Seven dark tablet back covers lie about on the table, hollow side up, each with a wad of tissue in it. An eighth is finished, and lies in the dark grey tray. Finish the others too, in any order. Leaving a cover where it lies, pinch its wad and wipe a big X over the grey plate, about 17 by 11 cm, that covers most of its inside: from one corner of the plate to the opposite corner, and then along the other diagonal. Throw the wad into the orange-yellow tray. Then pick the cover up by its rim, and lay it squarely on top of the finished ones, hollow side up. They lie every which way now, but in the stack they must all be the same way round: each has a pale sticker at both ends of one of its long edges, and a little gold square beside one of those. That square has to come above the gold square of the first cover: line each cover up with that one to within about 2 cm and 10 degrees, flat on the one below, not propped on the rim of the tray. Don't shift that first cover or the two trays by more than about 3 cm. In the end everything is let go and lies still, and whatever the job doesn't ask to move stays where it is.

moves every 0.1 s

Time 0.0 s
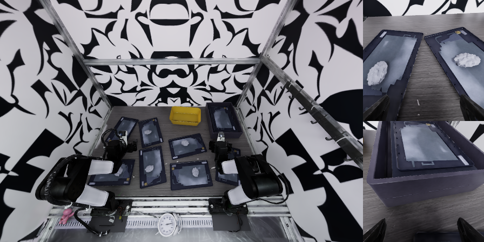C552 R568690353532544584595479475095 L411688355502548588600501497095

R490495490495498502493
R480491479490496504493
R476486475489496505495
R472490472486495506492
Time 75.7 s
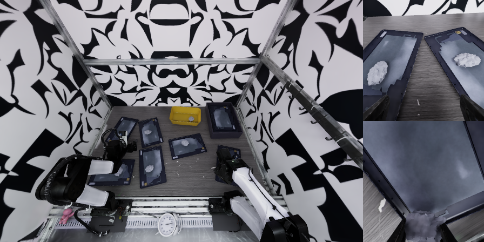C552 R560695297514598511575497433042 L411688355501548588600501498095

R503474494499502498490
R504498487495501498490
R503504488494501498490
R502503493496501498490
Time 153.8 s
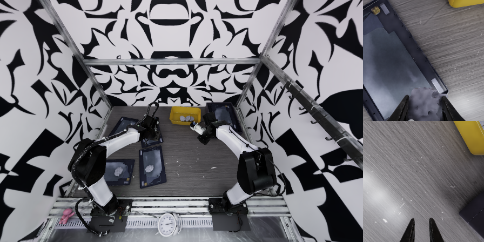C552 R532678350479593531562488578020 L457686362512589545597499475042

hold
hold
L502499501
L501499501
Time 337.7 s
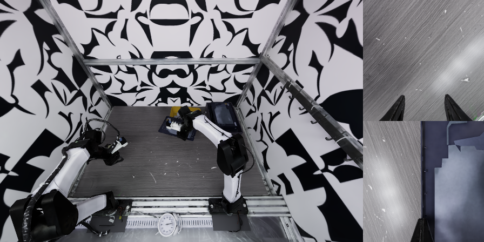C552 R497674352462592512532501595002 L411677318526594523570498429054

R534468523505519500499
R535466524505520500499
R531465522506518500499
R533467524506519500499
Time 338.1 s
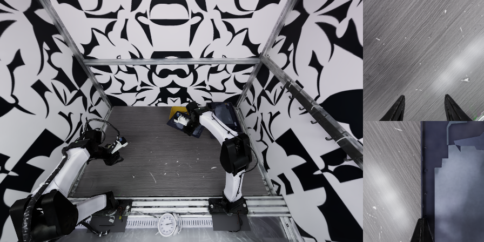C552 R507671360465592518549501587002 L411677318526594523570498429054

R535470523506520499499
R532472520506518499499
R534474523506520499499
R536476524506521499499
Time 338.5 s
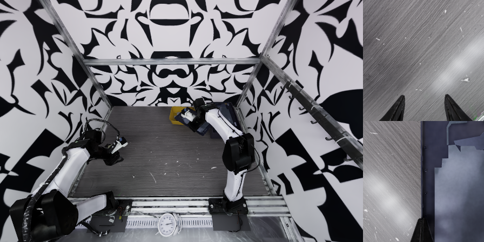C552 R517668366469592525564501577002 L411677318526594523570498429054

R532477522506519499499
R535480525505520498499
R536481527505521498499
R531484525505518498499
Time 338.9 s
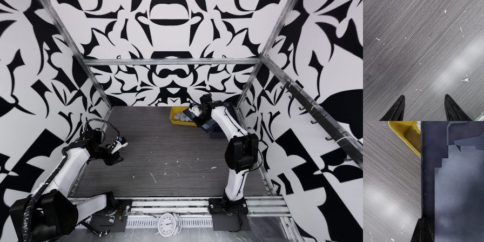C552 R527664373475591533578499563002 L411677318526594523570498429054

R534491525503520498499
R536496526501521497499
R532496524501519497499
R536494526502520497499
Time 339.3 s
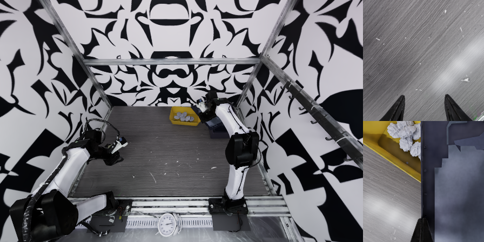C552 R536664380481591536588499548002 L411677318526594523570498429054

R538492525502521497499
R534492523502519497499
R536493524502520497499
R535494521501520497499
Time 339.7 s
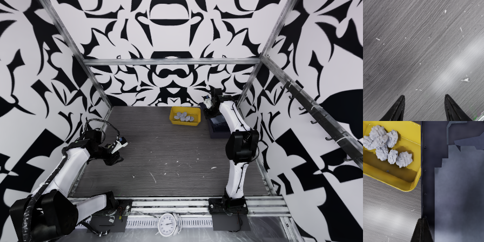C552 R546664387488591539595499531002 L411677318526594523570498429054

R533494520501519497499
R525494514501514497499
R522494511501512497499
R519493509501511497499
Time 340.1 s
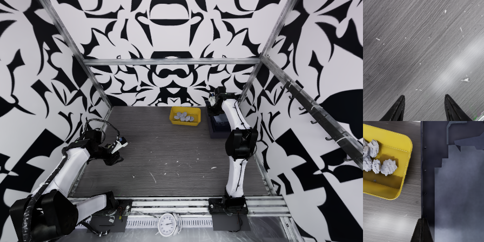C552 R552664391493592540598499519002 L411677318526594523570498429054

R519493511502511497499
R519494510502510496499
R518495508501509496499
R516494508501508496499
